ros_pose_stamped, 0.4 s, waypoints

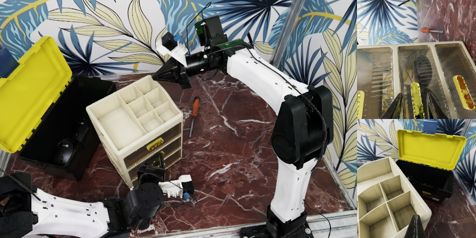R 394 -12 297, 4 94 -33, 100 -3 3, 0. L 219 7 138, 92 -32 -22, -21 7 -98, 33. Camera -120 -7 774, 60 -8 -80, -13 -99 0
right_pose: {position: {x: 0.3943, y: -0.0116, z: 0.2973}, orientation: {x: -0.578, y: -0.573, z: -0.424, w: 0.396}}
right_gripper: {position: 0.0000}
left_pose: {position: {x: 0.2187, y: 0.0068, z: 0.1380}, orientation: {x: -0.453, y: 0.636, z: -0.508, w: 0.365}}
left_gripper: {position: 0.0332}

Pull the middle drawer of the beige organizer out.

right_pose: {position: {x: 0.3930, y: -0.0136, z: 0.2845}, orientation: {x: -0.600, y: -0.565, z: -0.407, w: 0.394}}
left_pose: {position: {x: 0.2266, y: 0.0145, z: 0.1348}, orientation: {x: -0.448, y: 0.636, z: -0.506, w: 0.372}}
left_gripper: {position: 0.0298}
